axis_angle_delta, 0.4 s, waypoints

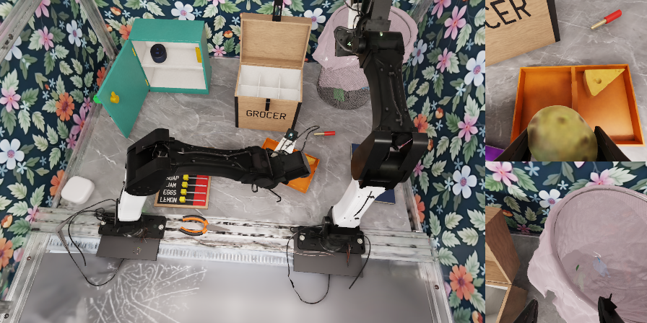R 498 -303 325, 80 -1 -60, 7 -99 12, 52. L 210 -139 108, 65 -24 -72, -40 -91 -6, 55. Camera -197 -49 878, 46 3 -89, 7 -100 0

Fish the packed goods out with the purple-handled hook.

right position: -11.5 11.1 -7.1; rotation: -0.31 0.71 0.64 25.9; gripper: 5.1
left position: 9.3 12.7 3.3; rotation: -0.29 -0.77 0.58 16.6; gripper: 5.0
